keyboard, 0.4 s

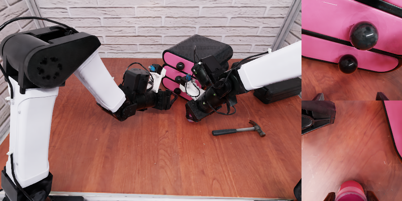R 147 472 437, -23 90 38, 85 -1 53, 33. L 62 451 512, 69 40 60, 72 -31 -62, 57. Camera 502, -1 68 73, 100 1 0

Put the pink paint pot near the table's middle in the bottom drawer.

R> d1 r20 s1 x9 L> d4 f5 w5
